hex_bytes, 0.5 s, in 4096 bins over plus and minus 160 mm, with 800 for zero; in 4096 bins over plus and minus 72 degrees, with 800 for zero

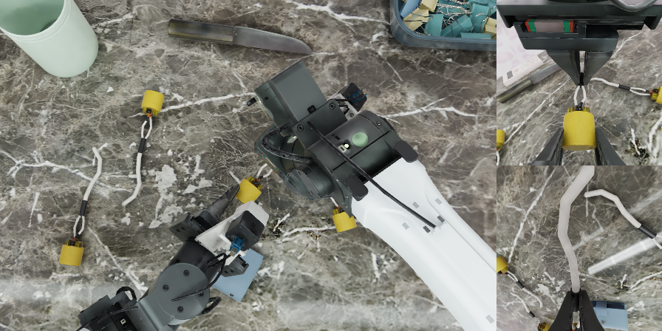R 62 661 121, -19 97 17, 70 25 -67, 8. L 6 658 58, 53 37 76, 73 26 -63, 31. Camera 768, 2 99 16, 100 -2 0

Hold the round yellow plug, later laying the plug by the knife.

7F782B7D07E67F3801C1280280C8007F6802807FFF
